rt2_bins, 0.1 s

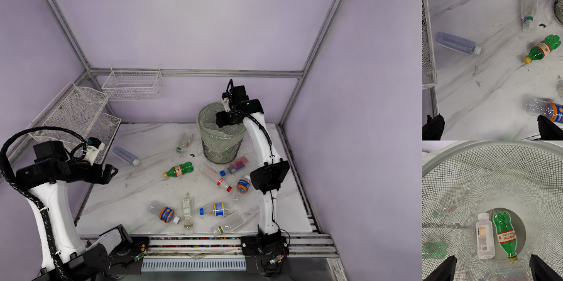R 493 -136 284, 54 30 -79, 37 -92 -10, 76. L 215 344 294, 57 -14 -81, -24 -97 0, 93. Camera -122 -56 880, 63 -2 -77, -1 -100 2

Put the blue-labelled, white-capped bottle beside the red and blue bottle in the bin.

0 121 127 135 126 125 127 46 128 128 128 128 128 128 0
